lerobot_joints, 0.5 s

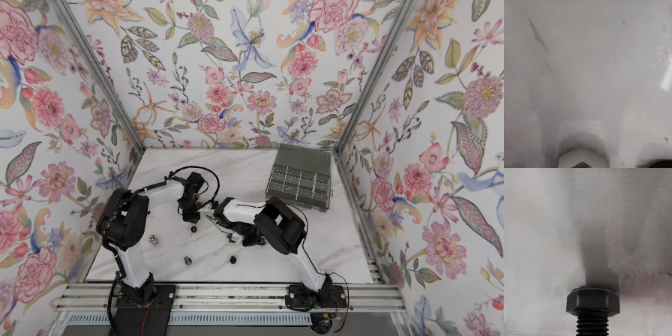R joints 55 125 85 -83 20 -28, 202 -115 40, -3 -62 -79, 100 -3 -1, 35. L joints -21 109 68 -50 0 56, 303 186 26, -1 0 -100, -97 -23 1, 38. Camera -135 -69 899, 64 0 -77, 0 -100 0
{"right_j1.pos": 55.0, "right_j2.pos": 124.8, "right_j3.pos": 84.8, "right_j4.pos": -82.6, "right_j5.pos": 19.9, "right_j6.pos": -28.5, "right_grip.pos": 37, "left_j1.pos": -21.4, "left_j2.pos": 108.6, "left_j3.pos": 67.9, "left_j4.pos": -49.9, "left_j5.pos": 0.2, "left_j6.pos": 55.7, "left_grip.pos": 40}

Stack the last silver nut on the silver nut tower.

{"right_j1.pos": 54.8, "right_j2.pos": 119.5, "right_j3.pos": 90.3, "right_j4.pos": -93.2, "right_j5.pos": 19.7, "right_j6.pos": -28.9, "right_grip.pos": 59, "left_j1.pos": -21.4, "left_j2.pos": 109.7, "left_j3.pos": 67.0, "left_j4.pos": -48.0, "left_j5.pos": 0.2, "left_j6.pos": 55.8, "left_grip.pos": 40}
